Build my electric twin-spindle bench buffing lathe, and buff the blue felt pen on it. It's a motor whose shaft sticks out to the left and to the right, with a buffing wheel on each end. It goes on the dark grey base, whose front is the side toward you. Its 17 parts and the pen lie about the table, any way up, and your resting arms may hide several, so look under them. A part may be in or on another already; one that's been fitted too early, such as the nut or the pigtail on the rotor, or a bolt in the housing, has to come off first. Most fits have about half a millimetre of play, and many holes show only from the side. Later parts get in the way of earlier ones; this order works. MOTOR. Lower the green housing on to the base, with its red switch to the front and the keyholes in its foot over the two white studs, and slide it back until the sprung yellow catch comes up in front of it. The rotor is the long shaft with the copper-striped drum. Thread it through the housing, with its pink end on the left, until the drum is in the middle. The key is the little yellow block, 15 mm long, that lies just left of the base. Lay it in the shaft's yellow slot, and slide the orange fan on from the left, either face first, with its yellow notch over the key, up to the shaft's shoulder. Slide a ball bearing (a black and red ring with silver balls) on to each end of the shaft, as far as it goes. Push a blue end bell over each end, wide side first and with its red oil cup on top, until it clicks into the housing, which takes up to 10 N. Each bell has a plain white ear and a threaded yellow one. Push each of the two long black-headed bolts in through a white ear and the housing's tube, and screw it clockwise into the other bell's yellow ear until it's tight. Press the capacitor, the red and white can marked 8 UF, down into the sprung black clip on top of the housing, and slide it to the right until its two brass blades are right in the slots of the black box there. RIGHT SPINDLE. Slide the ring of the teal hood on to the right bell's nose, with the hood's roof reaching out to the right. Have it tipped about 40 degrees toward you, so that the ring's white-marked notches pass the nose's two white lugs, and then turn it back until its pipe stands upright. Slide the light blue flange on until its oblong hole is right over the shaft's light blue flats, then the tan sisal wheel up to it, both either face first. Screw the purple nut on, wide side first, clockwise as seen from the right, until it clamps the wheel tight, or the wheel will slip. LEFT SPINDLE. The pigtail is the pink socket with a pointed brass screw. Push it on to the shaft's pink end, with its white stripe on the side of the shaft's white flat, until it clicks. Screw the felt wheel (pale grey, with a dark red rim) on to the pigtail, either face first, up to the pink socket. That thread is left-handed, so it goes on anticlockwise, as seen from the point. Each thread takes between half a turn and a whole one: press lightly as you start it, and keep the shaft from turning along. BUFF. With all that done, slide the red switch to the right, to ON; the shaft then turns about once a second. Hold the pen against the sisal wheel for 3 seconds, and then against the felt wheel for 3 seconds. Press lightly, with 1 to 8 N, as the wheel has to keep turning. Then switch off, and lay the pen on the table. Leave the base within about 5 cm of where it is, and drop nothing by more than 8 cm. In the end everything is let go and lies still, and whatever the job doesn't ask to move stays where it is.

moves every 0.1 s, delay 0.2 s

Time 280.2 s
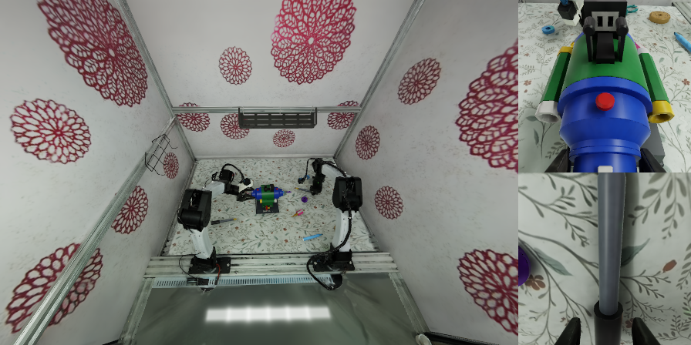C550 R585718387498600498530502595038 L488695368590542505506500400052

R511473499516496533500
R512473501519496536500
R511474501521496538500
R508474502522495539500
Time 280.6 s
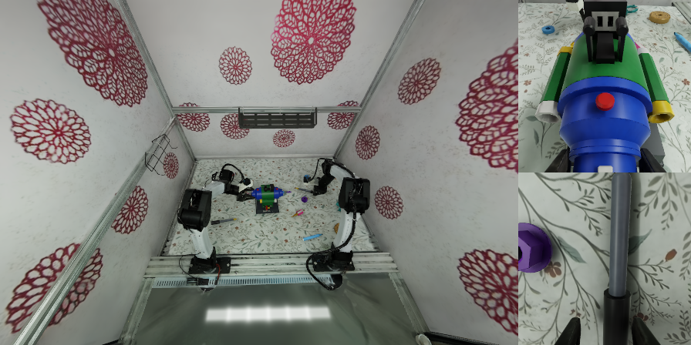C550 R589716384470595503531506595038 L488695368590542505506500400052

R509476502522496537500
R511479501520497535500
R509489499514499529500
R507496497509500525500
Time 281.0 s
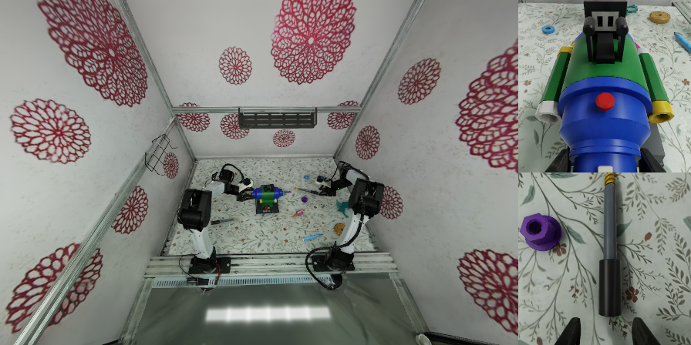C550 R596712384440578519531500595038 L488695368590542505506500400052

R502492499506499516500
R498487502506499510500
R496484503505499506500
R497486503504500505500
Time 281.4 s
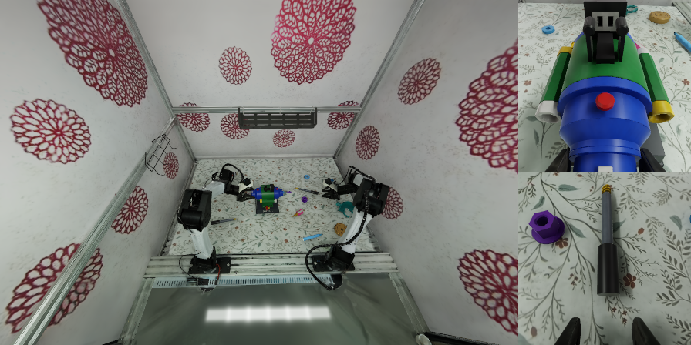C550 R599715383428565522531502595038 L488695368590542505506500400052

R498487502503500504500
R499488502503500504500
R500490502502500503500
R500493501
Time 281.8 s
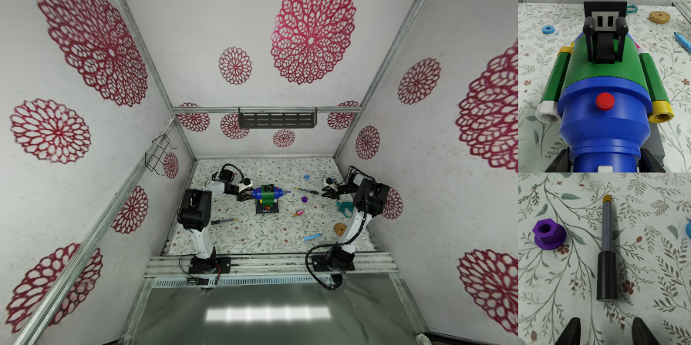C550 R599713383426563523530501595038 L488695368590542505506500400052

R500497500
hold
hold
hold
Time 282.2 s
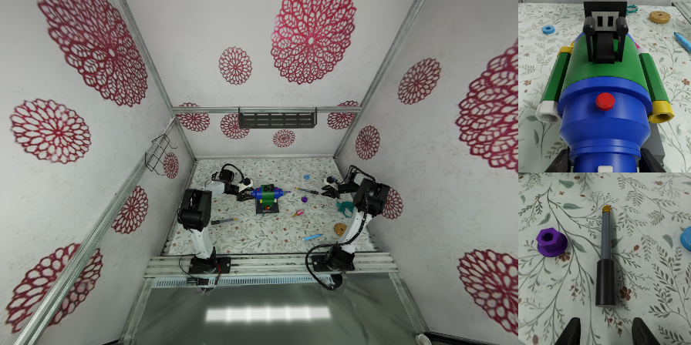C550 R598711383424561524530500595038 L488695368590542505506500400052

R493507505500502499500
R485515510501503499500
R480520510
R475520511502501499500
R480513512503500499500
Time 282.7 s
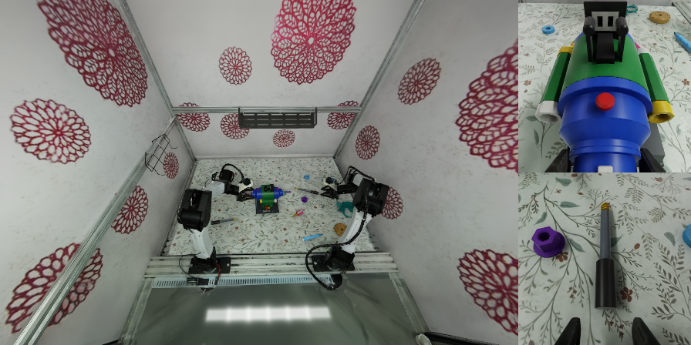C550 R595716384424561524532503595038 L488695368590542505506500400052

R486508511503500499500
R493505508503501499500
R496504505
R497504502
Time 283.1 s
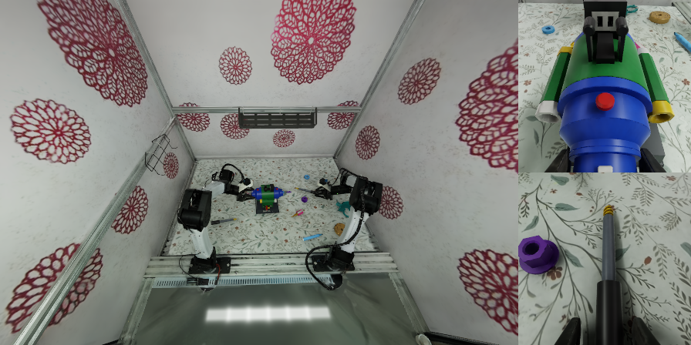C550 R590718386425561524531500595038 L488695368590542505506500400052

R498502502
R497502502
R497502501
R497501501
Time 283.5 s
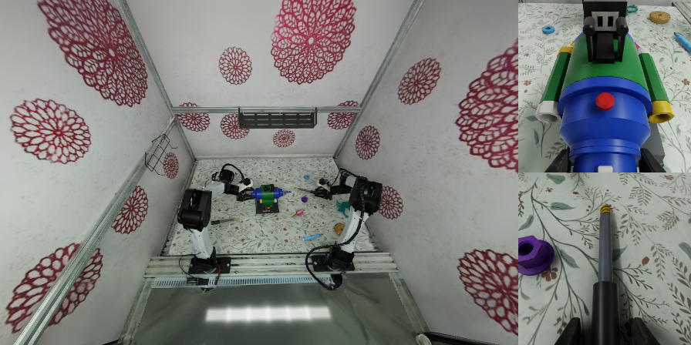C550 R590719386425561525531500595038 L488695368590542505506500400052

R498500501
R500498501
R500498501
R500498500
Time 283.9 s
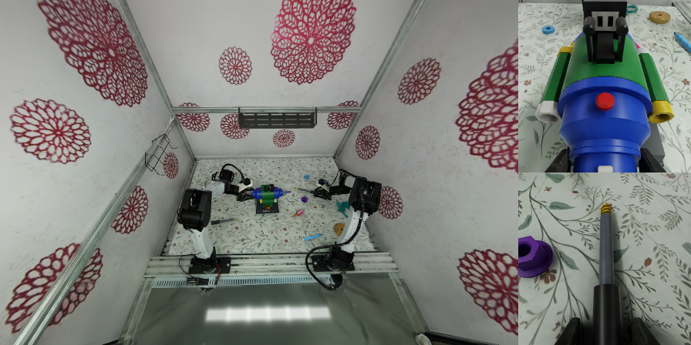C550 R589720386425561525531500595038 L488695368590542505506500400052

R500498500
R500498500
R500498500
R500498500
R500498500
R500498500500500500462
R500498500500500500462
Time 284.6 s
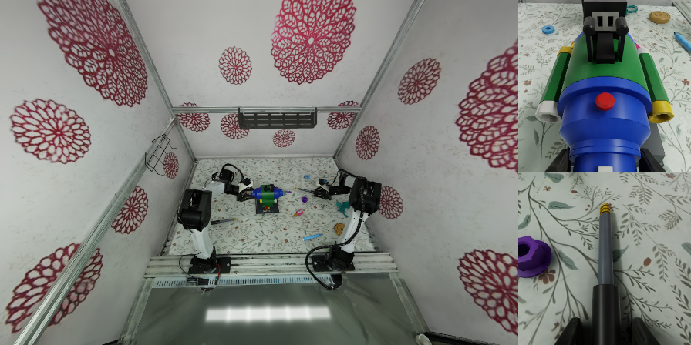C550 R589720386425561525532500595038 L488695368590542505506500400052

R500498500500500500481
R500498500500500500481
R500499500500500500481
hold
hold
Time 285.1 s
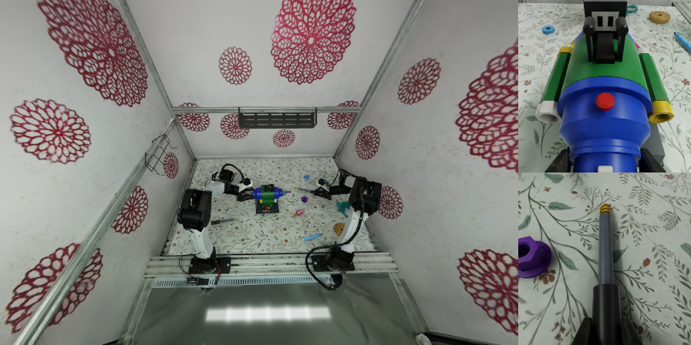C550 R589720387425561525532500595020 L488695368590542505506500400052

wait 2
R498485498501499500490
R496470497501498501490
R489449492506496500490
R483435488511493500490
R476428484517490500490
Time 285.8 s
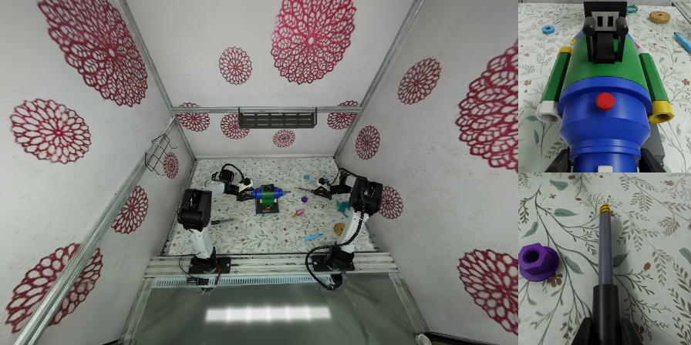C550 R588714385425561525531499595020 L488695368590542505506500400052

R471431480519488500490
R464448473521486500490
R459461468522485500490
R458479467523485500490
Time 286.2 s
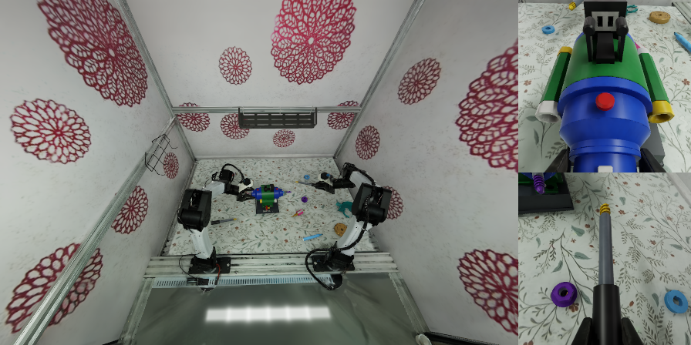C550 R580689380424557530520477595020 L488695368590542505506500400052

R461489473526485499490
R468507482525487499490
R473520488523489499490
R477531493519492499490
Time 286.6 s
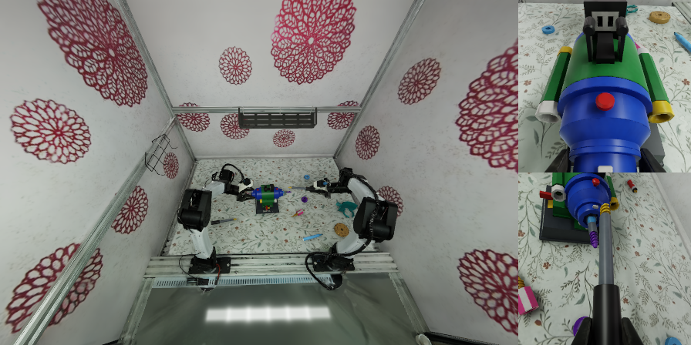C550 R566683366419551528505459591020 L488695368590542505506500400052

R479535495516494499490
R477523499514495499490
R475511503513495499490
R484501509512497500490
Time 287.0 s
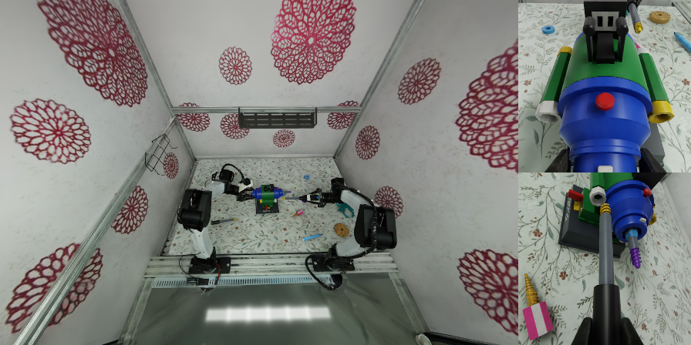C550 R557695358416549525497451587020 L488695368590542505506500400052

R494498512509500500490
R502500512506502499490
R503501510504502499490
R503502508503502499490
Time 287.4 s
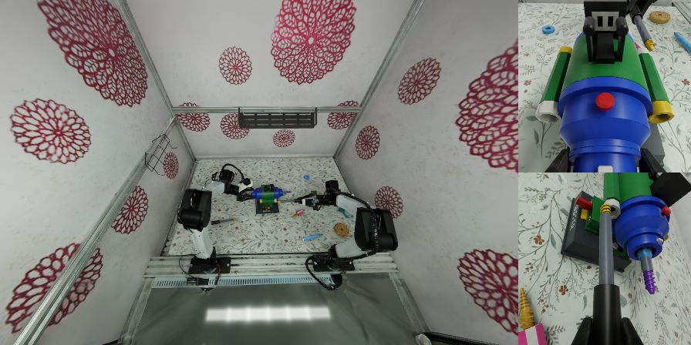C550 R552695358415547525494444583020 L488695368590542505506500400052

R503502507
R503503506
R502503505
R502503503
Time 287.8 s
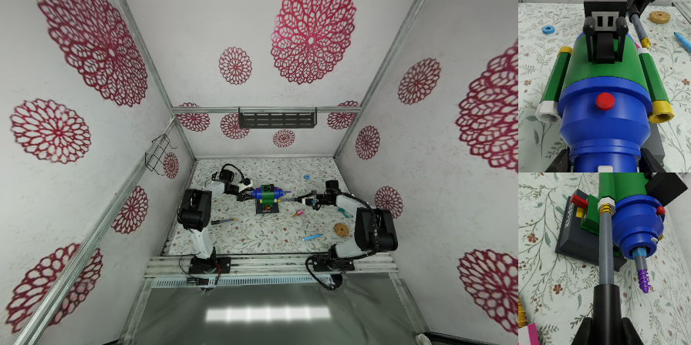C550 R552695360415546527495442581020 L488695368590542505506500400052

R501504502
R501504501
R501505500
R501504500
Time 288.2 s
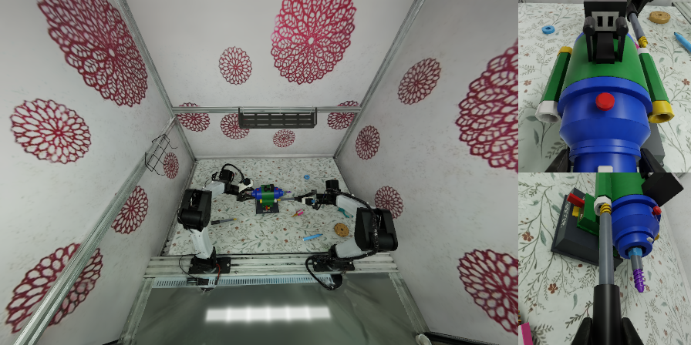C550 R552694360415546528495441581020 L488695368590542505506500400052

R501503500
hold
hold
hold
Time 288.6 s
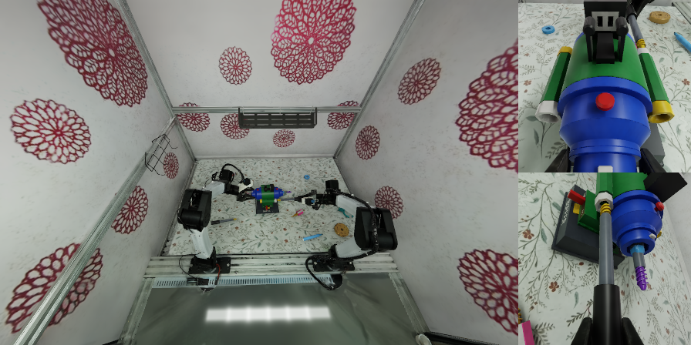C550 R553695360416546528495442581020 L488695368590542505506500400052

hold
R496501501499499501490
R493502503498499501490
R491501503
R488498503
R487496502
R487496501502499501490
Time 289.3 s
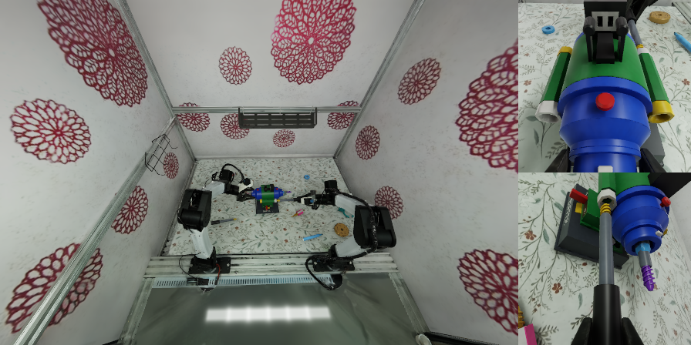C550 R551697361416547526495445583020 L488695368590542505506500400052

R491497500
R495496501
R497496500
R497496500
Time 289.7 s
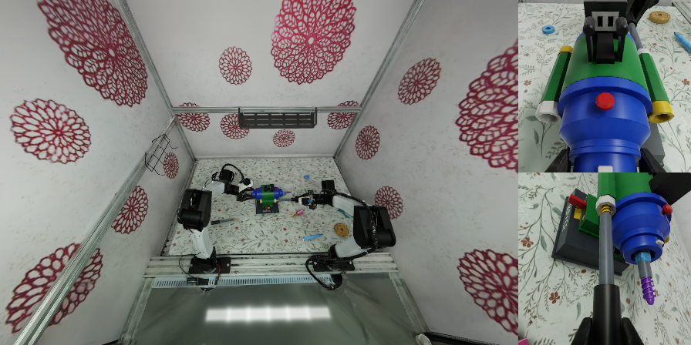C550 R549697361415546525495445583020 L488695368590542505506500400052

R497496500
R497496500
R498496500
R499496500
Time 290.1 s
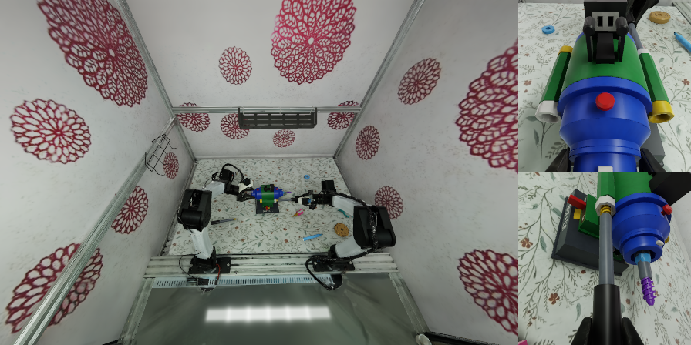C550 R548697361415546525495445583020 L488695368590542505506500400052

R500496500
R500497500
R499498500
R499498500
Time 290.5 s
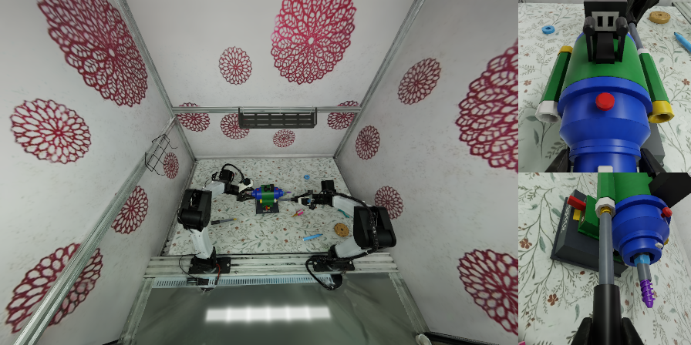C550 R548697361415546526494444582020 L488695368590542505506500400052

R499498500
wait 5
R497498500
R494499500500501501490
R491499499
R490499498
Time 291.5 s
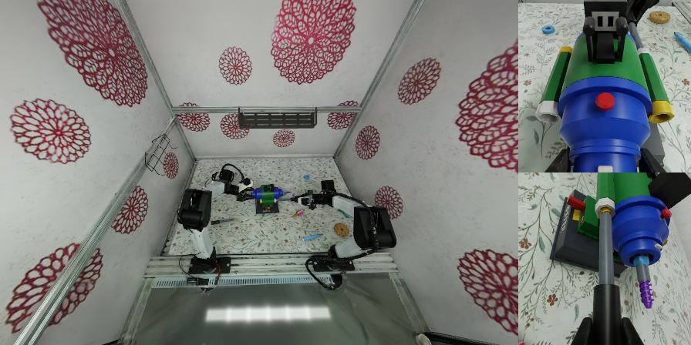C550 R547696361415546526494444582020 L488695368590542505506500400052

R493499499
R496499500
hold
hold
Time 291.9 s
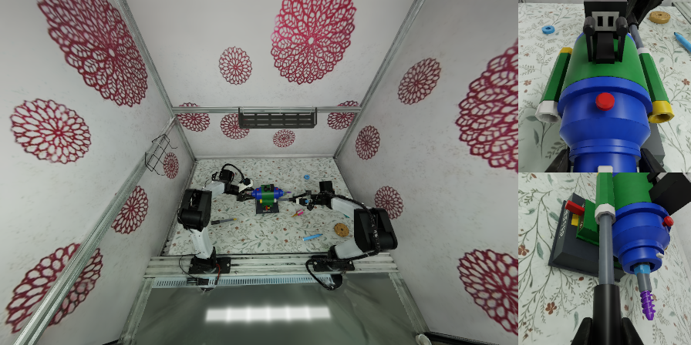C550 R545696360416546527495444582020 L488695368590542505506500400052

hold
R497500501501500500490
R495500502501502499490
R492500502
R492500502
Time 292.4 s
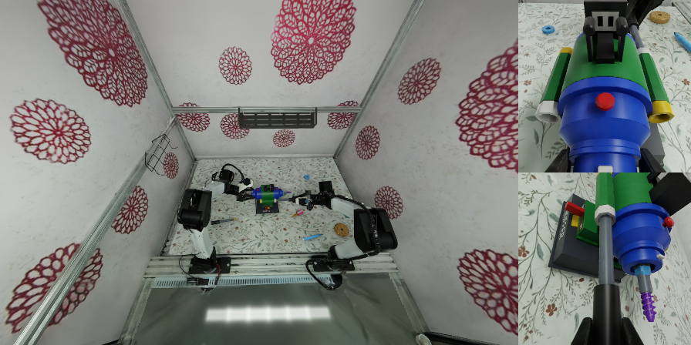C550 R544696360416546527496444583020 L488695368590542505506500400052

R492500501
R492501500501500499490
R495500501
R498501501
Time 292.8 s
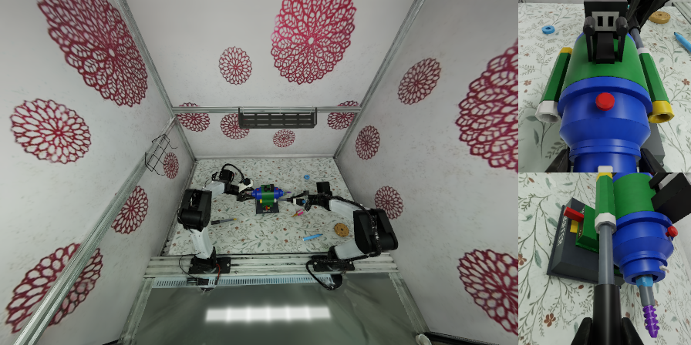C550 R541696360416547528496444582020 L488695368590542505506500400052

hold
hold
R500501501500500499514
R500501501500500499514
R500501501500500500513
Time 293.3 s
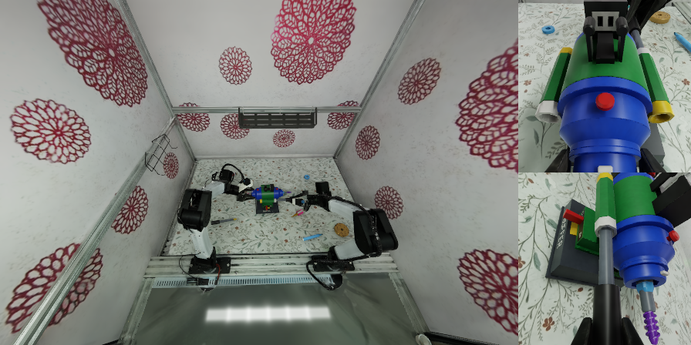C550 R541696360416547528495443582021 L488695368590542505506500400052

hold
R501501502
R501501501
R501502499
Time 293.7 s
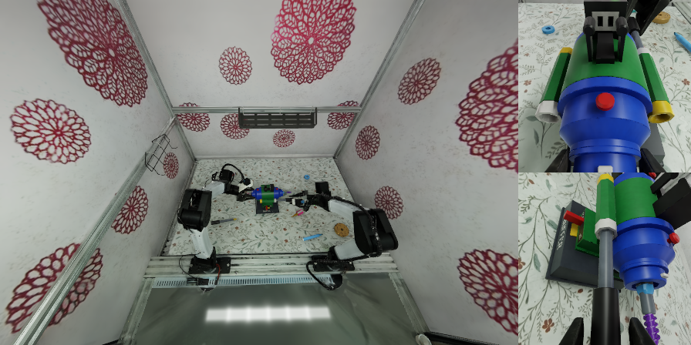C550 R540696360416547527495443582033 L488695368590542505506500400052

R500503497499499500500
R507498496501499500500
R513493496502499500500
R514489496507497501500
R513487497511495502500
R507490497518491503500
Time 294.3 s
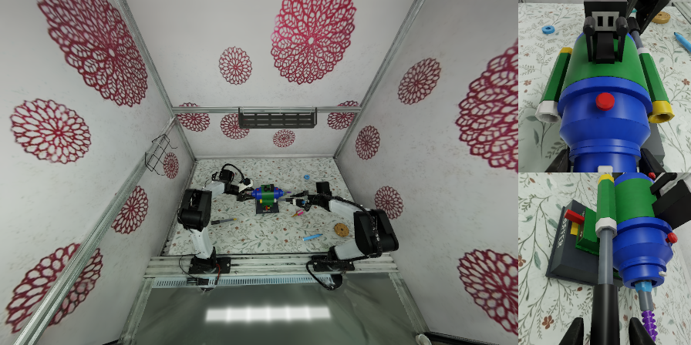C550 R543695360416546529495440580033 L488695368590542505506500400052

R503493496524488503500
R502496496531486504500
R502497497537485504500
R503498499540484505500
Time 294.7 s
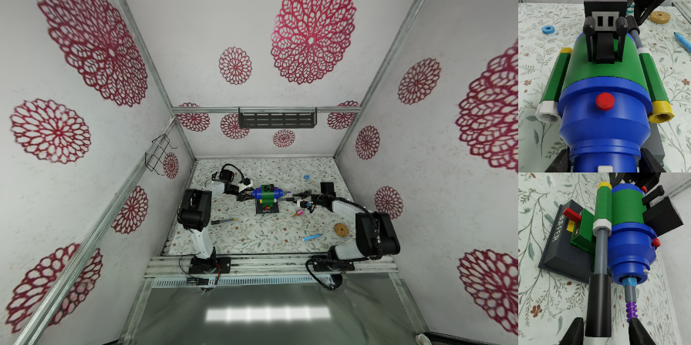C550 R544692359412538529490426566033 L488695368590542505506500400052

R503499499541484505500
R503497501542484505500
R503494501543484505500
R503495499543484505500
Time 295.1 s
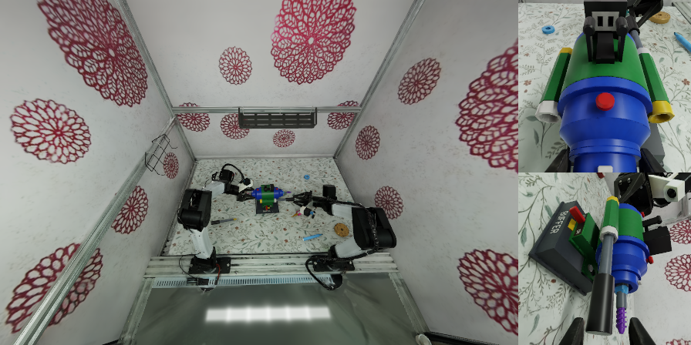C550 R545693359406523527488407535033 L488695368590542505506500400052

R504497497543485506500
R505500496540486505500
R505501498539487503500
R505500499534489502500
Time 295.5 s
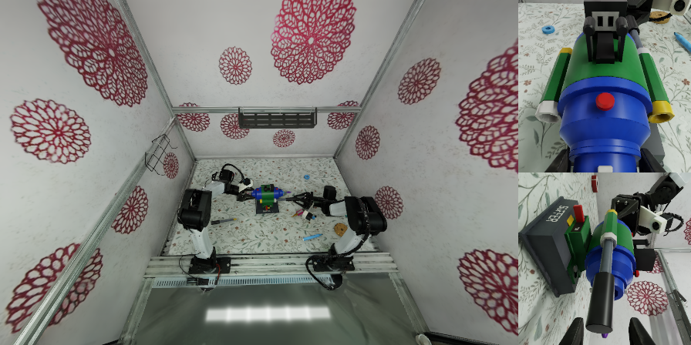C550 R546695359402507519492400499033 L488695368590542505506500400052

R504501501528492501500
R504499503520495500500
R503498502513498500500
R503499502507500500500
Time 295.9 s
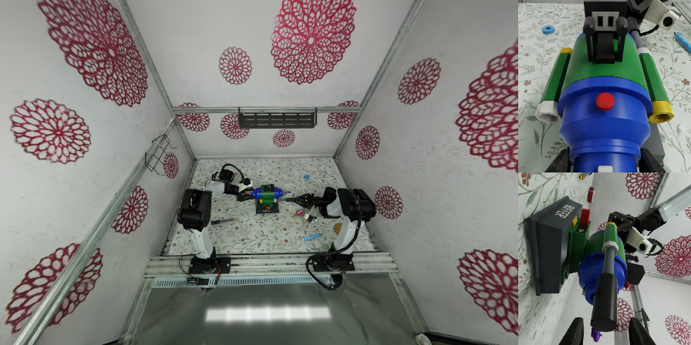C550 R547695359400501510496404472033 L488695368590542505506500400052

R503502503
R503505503
R503506504
R503504504
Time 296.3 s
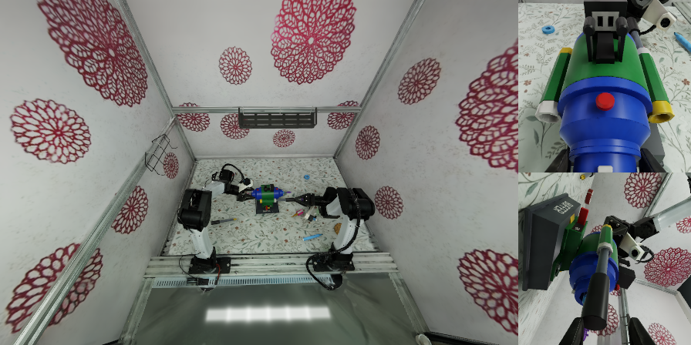C550 R547694358400500508497407464033 L488695368590542505506500400052

R502502503
R501501503
R500501502
hold
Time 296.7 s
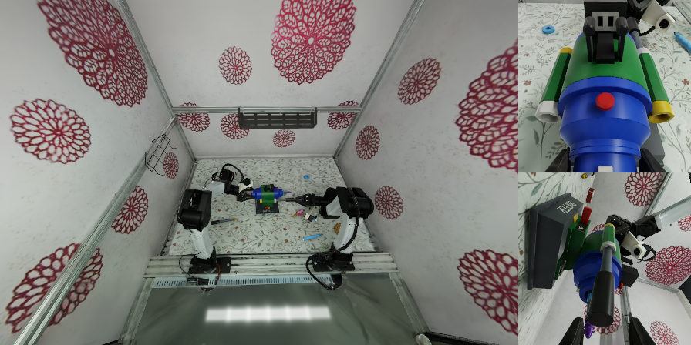C550 R547695359400500509497406465033 L488695368590542505506500400052

hold
hold
hold
R495501501
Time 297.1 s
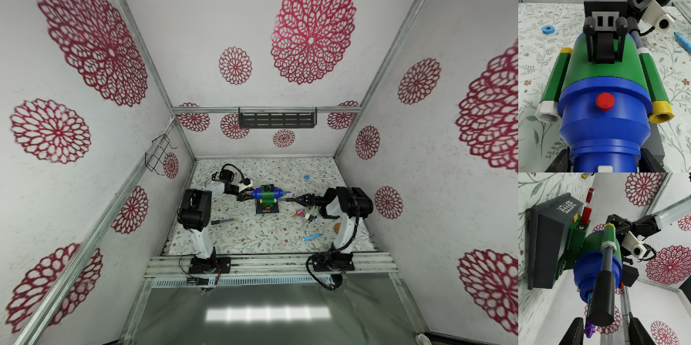C550 R547695359400500509497406466033 L488695368590542505506500400052

R490501502
R487502501
R485503500500498500500
R489501500
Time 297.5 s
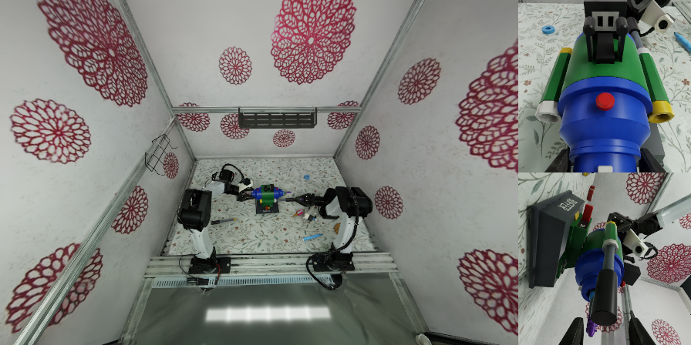C550 R546695359401500510496406466033 L488695368590542505506500400052

R493500500
R496499500
R497499499
R497500499
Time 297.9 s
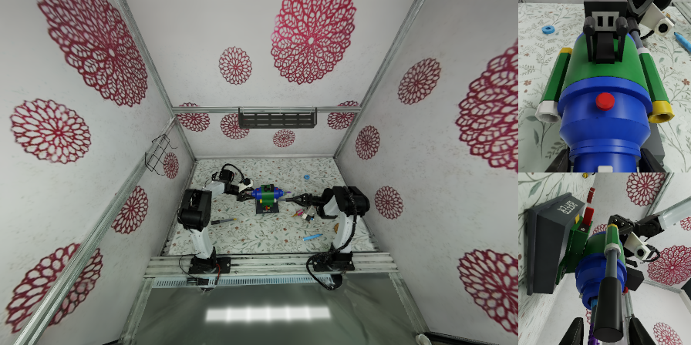C550 R544696360400500509497406466033 L488695368590542505506500400052

R497500498
R497500499
R498500499
hold
hold
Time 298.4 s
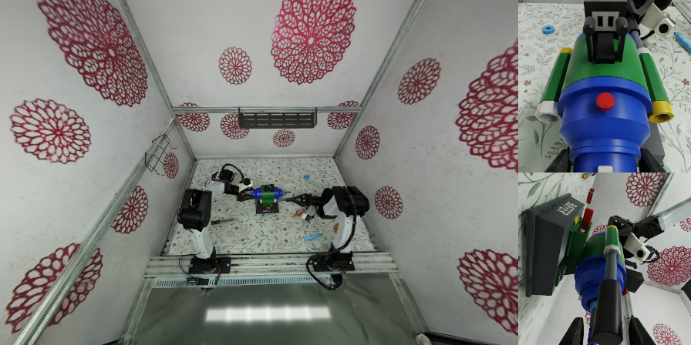C550 R543696359400500508497406466033 L488695368590542505506500400052

hold
R500500500500500500495
R500500500500500500495
R500500500500500500490
R500500500500500500490
R500500500500500500490
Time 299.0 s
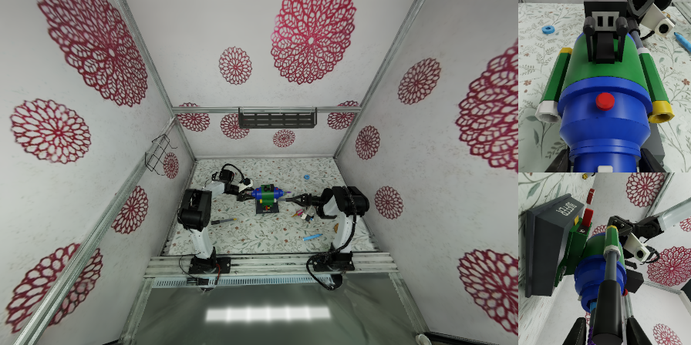C550 R543696359400500508497406466026 L488695368590542505506500400052

R500500500500500500490
R500500500500500500495
R500500500500500500495
R500500500500500500495
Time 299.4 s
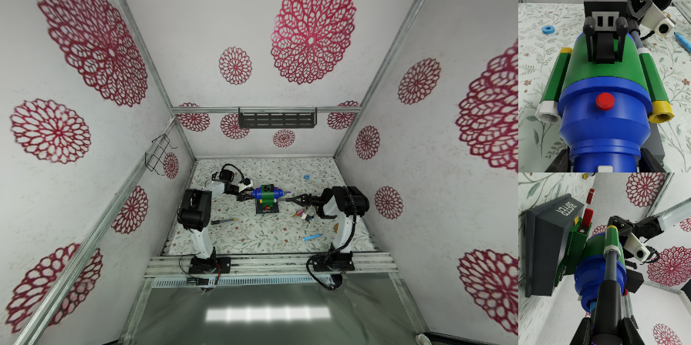C550 R543696359400500508497406466021 L488695368590542505506500400052

R500500500500500500505
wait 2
R496498499478500502500
R492497499456500504500
R490497499438499506500
R489497499428499507500
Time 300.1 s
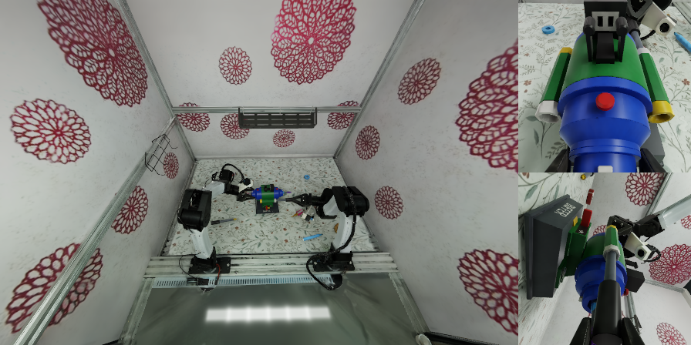C550 R543696359400500508498402479021 L488695368590542505506500400052

R489497498424499507500
R491497499422499507500
R490497500421499507500
R488497500420499507500
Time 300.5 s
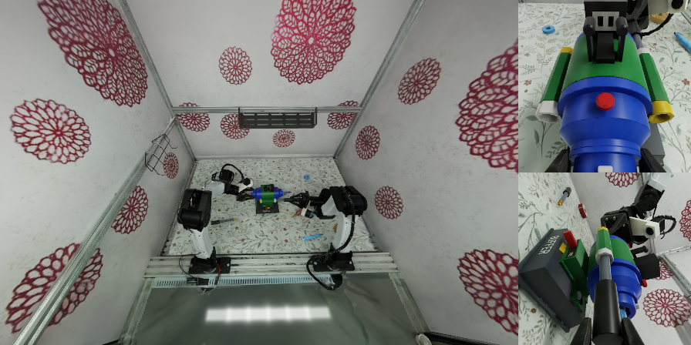C550 R540696359400500507504411546021 L488695369590542505506500400052

R486497500420500506500
R484497501420500506500
R483497502419500506500
R482497503418501506500
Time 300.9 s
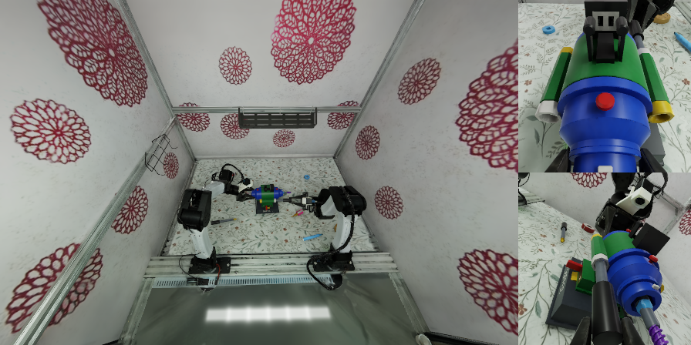C550 R539696358400500506505467594021 L488695369590542505506500400052

R481497503418501505500
R486498503418501505500
R487498503418501505500
R486498503418501505500
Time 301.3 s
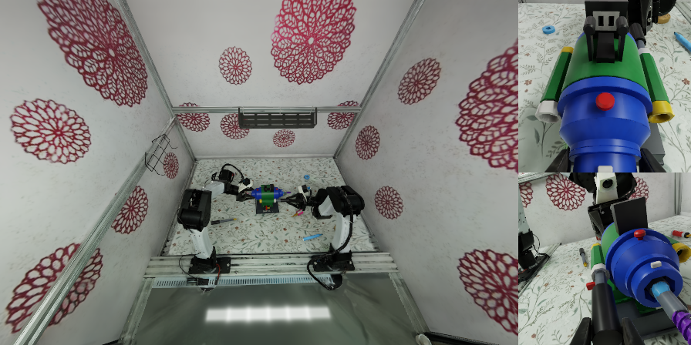C550 R535696358400500504504542591022 L488695369590542505506500400052

R489498503419501505500
R491498503419501505500
R494499503420501505500
R496499503420501505500
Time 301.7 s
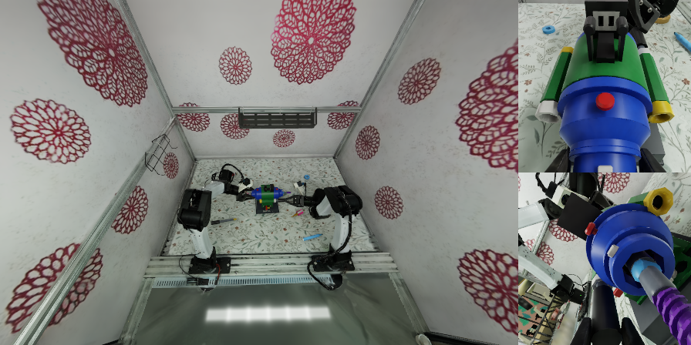C550 R531696358400499505501594534021 L488695369590542505506500400052

R497499503442501503500
R497499503464501502500
R497499503481501501500
R497499503490502500500
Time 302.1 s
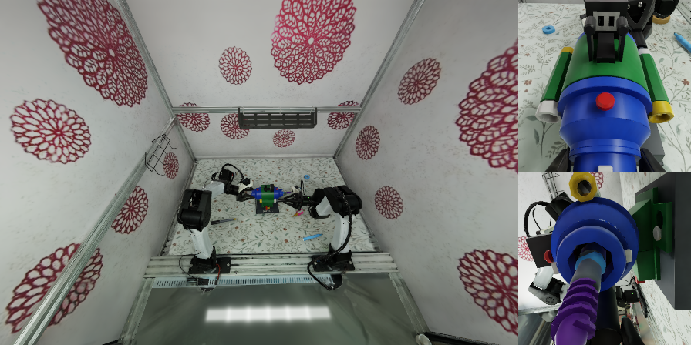C550 R531696358400499505498597474021 L488695369591542505506499400052

R497499503495502500500
R497499503497502500500
R497499503497502500500
R498499503
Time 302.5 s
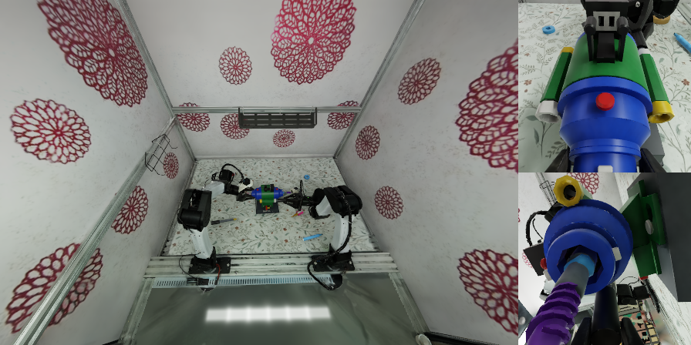C550 R531696358400499505498594467021 L488695369591542505506499400052

R498499503
R498499503
R498499503
R498499503
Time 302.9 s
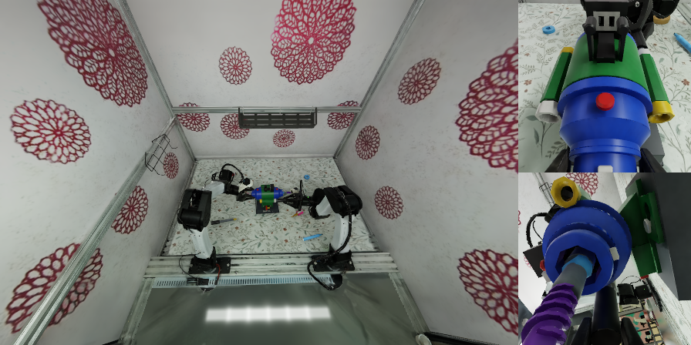C550 R531696358400500505498594465021 L488695369591542505506499400052

R498499503
R498499503501502500515
R498499503501502500514
R499499502502501500509
R503497501504500500500
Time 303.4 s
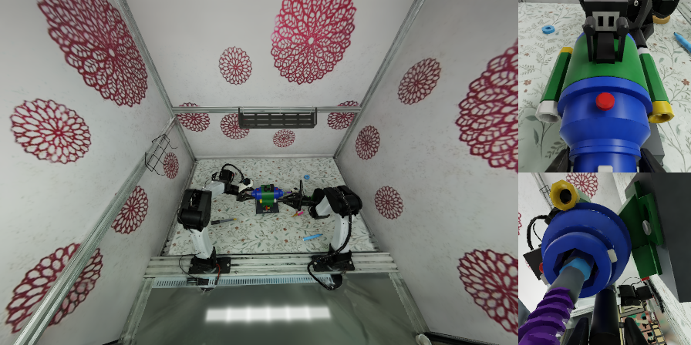C550 R530697358400500506498593462034 L488695368590542505506500400052

R503496500505499500500
R503496499505499500500
R502496498505498500500
R502496498504498500500
